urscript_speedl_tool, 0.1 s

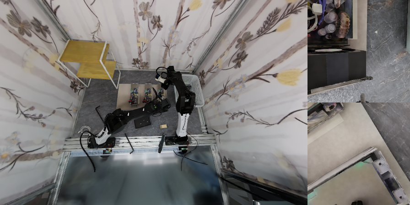R 149 782 501, -30 94 17, 50 0 87, 0. L 167 793 280, 49 81 31, 85 -52 1, 5. Camera 856, 8 92 39, 100 -8 0

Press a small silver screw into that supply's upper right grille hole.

speedl(in_tool([-0.003, 0.002, -0.003, 0.00, 0.00, 0.00]), a=5) # right
rq_move(255) # right
speedl(in_tool([0.017, 0.005, 0.010, 0.00, 0.00, 0.00]), a=5) # left
rq_move(251) # left
